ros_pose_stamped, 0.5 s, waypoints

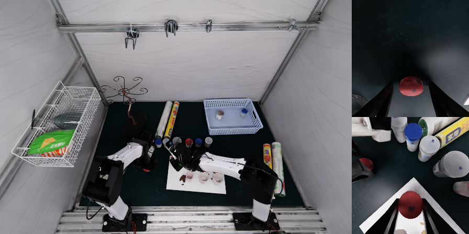R 287 70 56, 41 37 -83, 68 -74 0, 41. L 264 230 13, 0 0 -100, -27 -96 0, 72. Camera -83 62 905, 62 0 -78, -1 -100 -1
right_pose: {position: {x: 0.2868, y: 0.0695, z: 0.0561}, orientation: {x: -0.892, y: -0.349, z: -0.269, w: 0.103}}
right_gripper: {position: 0.0413}
left_pose: {position: {x: 0.2637, y: 0.2297, z: 0.0133}, orientation: {x: 0.990, y: -0.138, z: 0.000, w: 0.002}}
left_gripper: {position: 0.0716}

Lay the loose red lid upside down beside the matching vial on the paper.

right_pose: {position: {x: 0.2868, y: 0.0696, z: 0.0555}, orientation: {x: -0.892, y: -0.349, z: -0.269, w: 0.103}}
right_gripper: {position: 0.0750}
left_pose: {position: {x: 0.2640, y: 0.2296, z: 0.0160}, orientation: {x: 0.990, y: -0.138, z: 0.000, w: 0.002}}
left_gripper: {position: 0.0342}
